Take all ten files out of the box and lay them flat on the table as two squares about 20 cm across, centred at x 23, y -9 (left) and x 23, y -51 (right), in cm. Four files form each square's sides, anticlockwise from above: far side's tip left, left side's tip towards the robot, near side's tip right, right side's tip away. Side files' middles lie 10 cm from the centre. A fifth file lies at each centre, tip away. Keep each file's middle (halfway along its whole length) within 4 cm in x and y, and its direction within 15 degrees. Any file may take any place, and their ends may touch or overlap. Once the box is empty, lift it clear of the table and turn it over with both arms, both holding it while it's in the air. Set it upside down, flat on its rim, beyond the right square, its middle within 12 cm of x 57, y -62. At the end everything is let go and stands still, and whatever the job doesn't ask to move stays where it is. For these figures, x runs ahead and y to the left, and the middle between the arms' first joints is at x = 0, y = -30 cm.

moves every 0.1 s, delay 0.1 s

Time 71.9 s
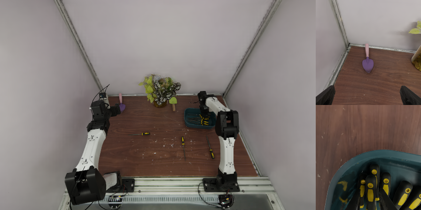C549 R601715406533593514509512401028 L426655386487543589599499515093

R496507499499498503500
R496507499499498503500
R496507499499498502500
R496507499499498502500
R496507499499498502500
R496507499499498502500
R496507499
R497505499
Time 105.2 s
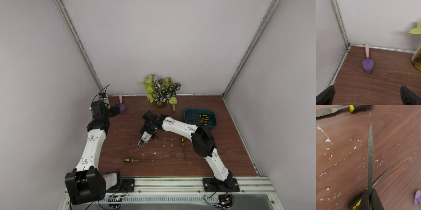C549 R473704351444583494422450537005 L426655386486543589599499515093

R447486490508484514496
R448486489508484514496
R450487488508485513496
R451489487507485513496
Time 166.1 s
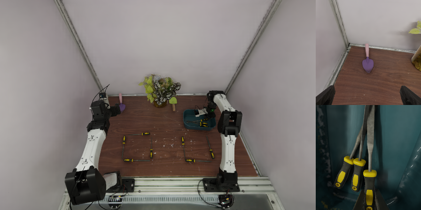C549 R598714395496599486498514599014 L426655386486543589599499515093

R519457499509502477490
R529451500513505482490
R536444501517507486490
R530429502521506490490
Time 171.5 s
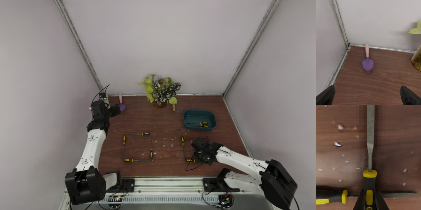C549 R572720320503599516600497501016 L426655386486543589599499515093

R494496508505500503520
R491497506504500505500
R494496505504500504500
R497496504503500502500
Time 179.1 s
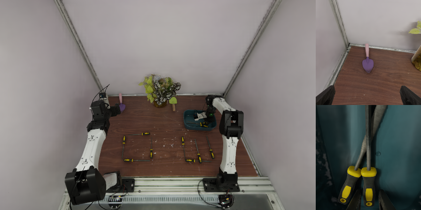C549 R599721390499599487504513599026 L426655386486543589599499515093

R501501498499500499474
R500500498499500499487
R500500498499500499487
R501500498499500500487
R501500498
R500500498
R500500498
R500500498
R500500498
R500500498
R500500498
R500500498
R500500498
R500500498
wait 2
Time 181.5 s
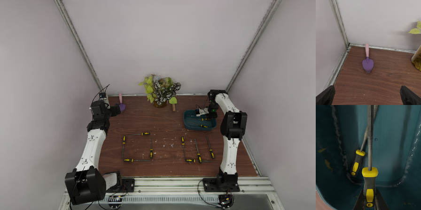C549 R600707389501599488512512599014 L426655386486543589599499515093

R463462492509517500490
R456478488505515501490
R455486487504514501490
R456488488504514501490
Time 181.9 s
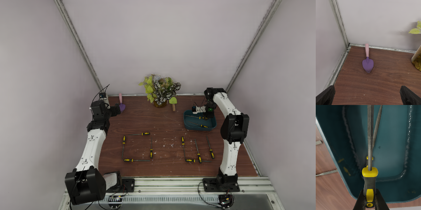C549 R591697385502600493527507596014 L426655386486543589599499515093

R457486489505515501490
R456484491507514501490
R455485490507514502490
R455485490508514503490
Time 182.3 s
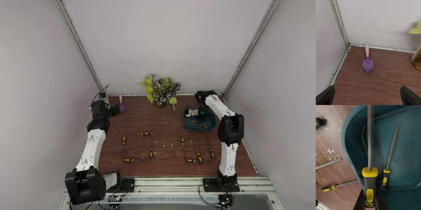C549 R578698378504599488537510592014 L426655386486543589599499515093

R454486492510514504490
R453486493511514505490
R451486494512513506490
R449487495513513506490
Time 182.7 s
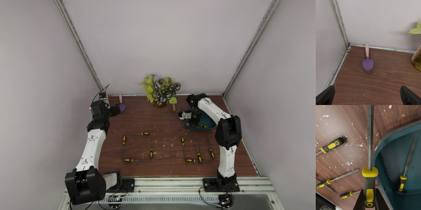C549 R565699370506599487547509588014 L426655386486543589599499515093

R448487495512513507490
R460487501511511508490
R460486500511512508490
R458487498511512509490
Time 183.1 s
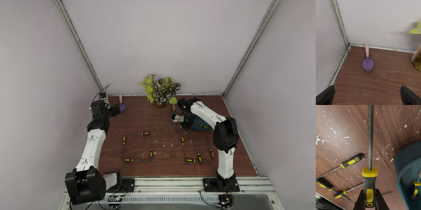C549 R554700365506599490553505585014 L426655386486543589599499515093

R452486495511512509490
R445486492511511509490
R444486492510513510490
R446487493510514511490
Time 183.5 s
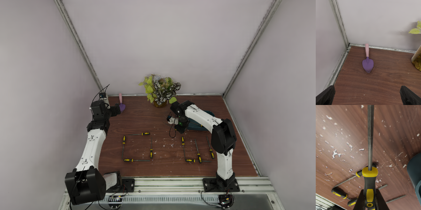C549 R544700360506600492560503580014 L426655386486543589599499515093

R446487493509514511490
R444488494508515511490
R443489493507514511490
R441490494507515512490
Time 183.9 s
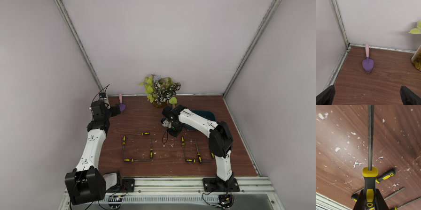C549 R530700352503600496569501573014 L426655386486543589599499515093

R441494493506515511490
R444495494505515511490
R443495494505515511490
R443494493504515512490
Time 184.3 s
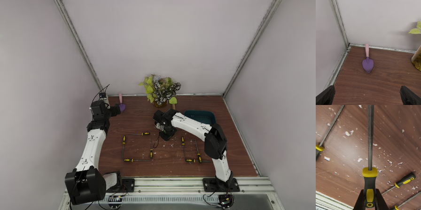C549 R517700347501600498576501564014 L426655386486543589599499515093

R441494491504515512490
R440494490503516512490
R439493489503516512490
R440493489502517512490
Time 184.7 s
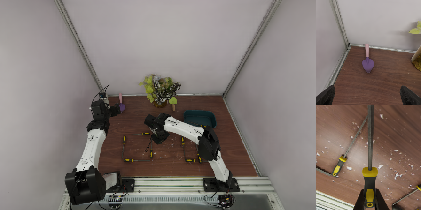C549 R504701342497600499584503554014 L426655386486543589599499515093

R443493487501517511490
R445494485500517510490
R445494484500517510490
R446495483500518510490
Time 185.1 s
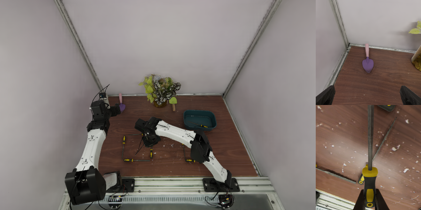C549 R490702337493600500590507542014 L426655386486543589599499515093

R446495482500518512490
R447495482500518514490
R449501483499518515490
R449507484499519515490
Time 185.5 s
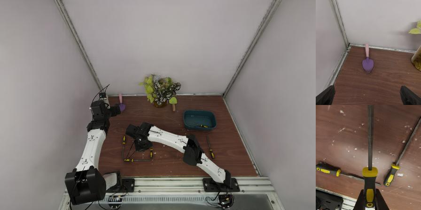C549 R478704330488599500595511528014 L426655386486543589599499515093

R455515490498519513490
R461518494498518512490
R467515498498517511490
R472506500500512510490
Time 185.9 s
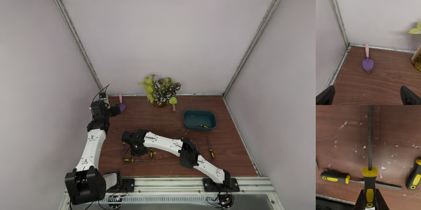C549 R472712325486599499598514511014 L426655386486543589599499515093

R476506500500508509490
R479507500501504508490
R480508499501503507490
R481507499501502507490
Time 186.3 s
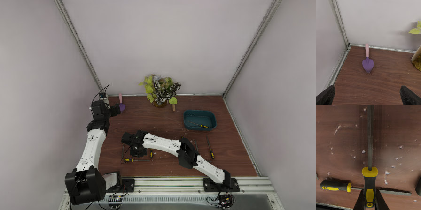C549 R470715325486599499599514502014 L426655386486543589599499515093

R480506500501501507490
R481506499501501507490
R481506499501500507490
R482506499501500507490
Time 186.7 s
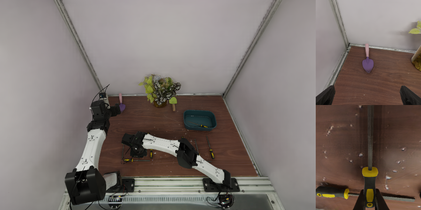C549 R470718325486599499599514500014 L426655386486543589599499515093

R482503499502500507490
R481500500502500507490
R481498500502500507490
R481497500502500508490
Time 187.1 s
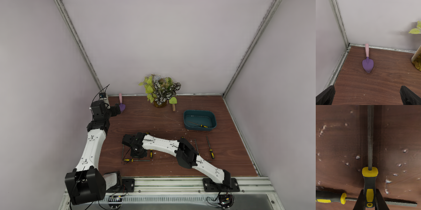C549 R470721325487599499599513500014 L426655386486543589599499515093

R480495500502500508490
R480494500502500508490
R482494500502500507490
R486494501501500506490
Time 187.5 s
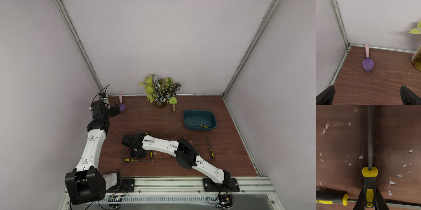C549 R469721325486599499599514500014 L426655386486543589599499515093

R490495502501500504490
R495498502
R498499501
hold
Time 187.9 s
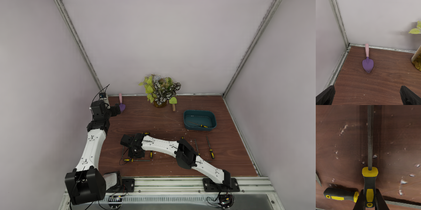C549 R465719325480598500598520500014 L426655386486543589599499515093

R502501500
R502501500
R502501500
R502501500
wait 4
R498500500500500500519
R495499500500500500519
R500486501500500500516
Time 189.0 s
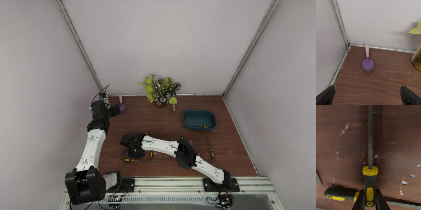C549 R465720325480598501598520500024 L426655386486543589599499515093

R507473500
R521466499501499499500
R529460501502497501500
R536457503503495503500
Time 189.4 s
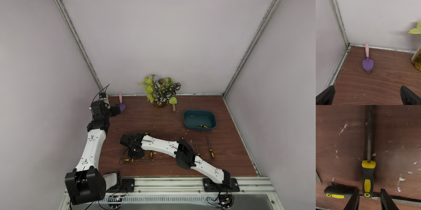C549 R468718324484599499599516500032 L426655386486543589599499515093

R534455506505494507500
R533463511506494509500
R534473511507494508500
R534480511507494507500
